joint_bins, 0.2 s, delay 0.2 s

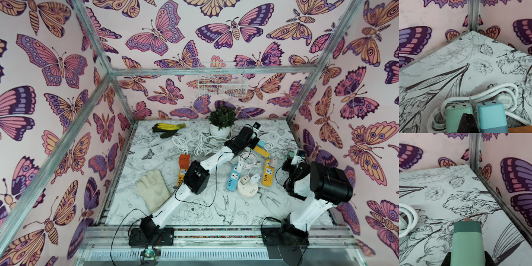R joints -22 106 21 70 -5 -2, 380 -445 67, 92 -28 -26, -29 -96 0, 27. L joints -49 163 152 -11 0 0, 500 -253 115, 62 -69 -37, -75 -67 0, 0. Camera -122 71 898, 64 1 -77, 0 -100 -1

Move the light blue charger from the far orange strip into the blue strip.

128 127 128 126 128 129 137 128 128 121 136 128 128 0
